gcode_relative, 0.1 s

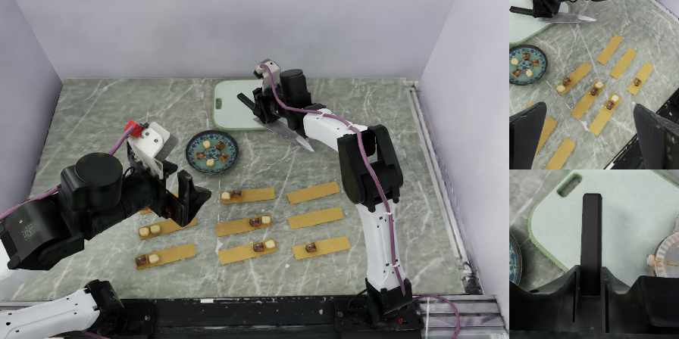R 556 -44 80, 66 57 -49, 65 -76 -1, 21. L 167 99 351, 67 -67 -32, -67 -73 13, 88. Camera -179 6 955, 52 -3 -85, -2 -100 3

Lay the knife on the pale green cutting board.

T1 G91 G1 X11.2 Y6.2 Z-0.8 A0.3 B-0.3 C2.5 S8.9
